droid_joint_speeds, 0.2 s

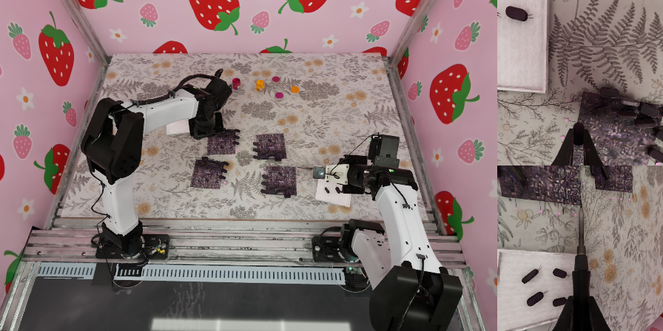R joints -8 47 27 -42 -19 -95, 207 -278 81, 51 27 -82, 86 -6 51, 15. L joints -33 114 82 -46 -14 -42, 366 120 43, 29 11 -95, 20 -98 -5, 9. Camera -168 -40 832, 46 2 -89, 2 -100 -2

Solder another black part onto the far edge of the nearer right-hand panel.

[0.00, 0.00, 0.00, 0.00, 0.00, 0.00, 1.00, -0.22, -0.06, -0.10, 0.15, 0.13, 0.50, 1.00]
